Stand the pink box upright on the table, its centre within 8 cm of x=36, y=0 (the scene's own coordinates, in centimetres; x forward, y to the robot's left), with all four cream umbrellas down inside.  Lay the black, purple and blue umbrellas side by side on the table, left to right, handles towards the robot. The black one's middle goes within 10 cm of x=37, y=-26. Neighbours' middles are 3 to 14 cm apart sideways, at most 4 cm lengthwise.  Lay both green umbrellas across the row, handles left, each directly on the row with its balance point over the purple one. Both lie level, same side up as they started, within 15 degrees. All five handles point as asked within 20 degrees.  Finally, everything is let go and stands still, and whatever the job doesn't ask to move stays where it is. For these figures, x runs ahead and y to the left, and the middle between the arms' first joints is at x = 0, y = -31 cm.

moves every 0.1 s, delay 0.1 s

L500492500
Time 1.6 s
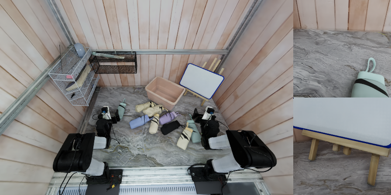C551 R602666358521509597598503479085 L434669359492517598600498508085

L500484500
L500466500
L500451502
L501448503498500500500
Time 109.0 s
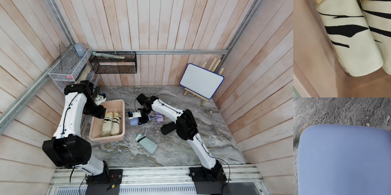C551 R483688346455588485476505597048 L425647334498600507596504471065

R566461532500551487490
R571468539502556488490
R570474542505559491490
R564476545509560494490
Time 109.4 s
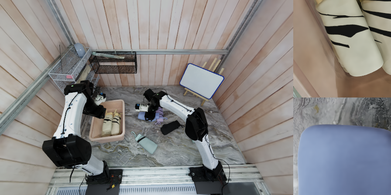C551 R502681352467594499522509597048 L425647334498600507596504471065

R562475545513560498490
R561472547516560500490
R562470549519560504490
R562469551523560507490
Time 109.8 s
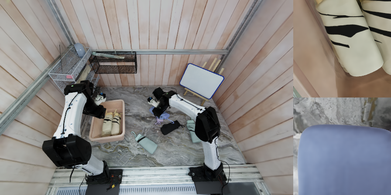C551 R522681361482597518571500570048 L425647334498600507596504471065

R559481548524556510490
R554492547526552511490
R536507540523538510490
R521517534521526508490
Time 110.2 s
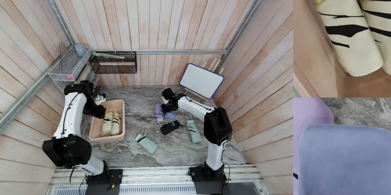C551 R541684369495594535597496525048 L425647334498600507596504471065

R507515530518515506490
R501514528516509505490
R500511526514506504490
R501510521512504502490
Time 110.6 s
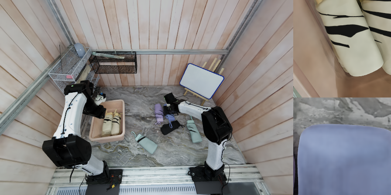C551 R545694373497591542599499510048 L425647334498600507596504471065

R502501518511504501490
R502497516509503501490
R504497513507503500490
R505497511506503500490
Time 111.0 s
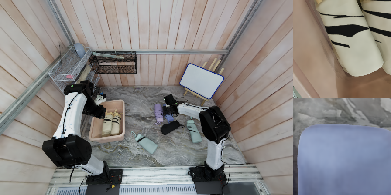C551 R544696375496588546600500509048 L425647334498600507596504471065

R504496510506503500490
R504496510506503500490
R504496509505502499490
R503497507504502499490
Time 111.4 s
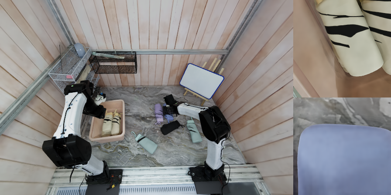C551 R544696376496587548600500508048 L425647334498600507596504471065

R502497505
R501497503
R501498502
R500498501
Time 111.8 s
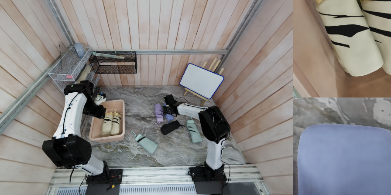C551 R544696377497586551600499507048 L425647334498600507596504471065

hold
hold
R500499500500500501518
R500499500500500501518
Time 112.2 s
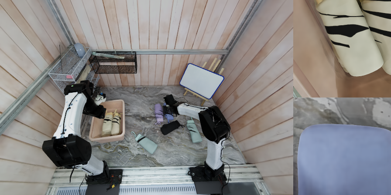C551 R544696377497586551600499507048 L425647334498600507596504471065

R500498500500500501516
R501500498
R501500497
R501501497
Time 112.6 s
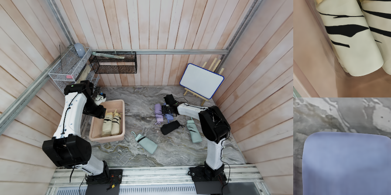C551 R544695378497585552600500506064 L425647334498600507596504471065

R501501497
R500501496
R500501496
R500500496
R500500497
R500500498
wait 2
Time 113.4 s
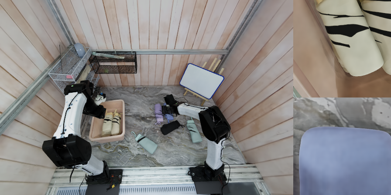C551 R545696377497586551600500507064 L425647334498600507596504471065

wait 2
R499498500
R500486495
R500473491
R501458480497489495500
R502450471494478489500
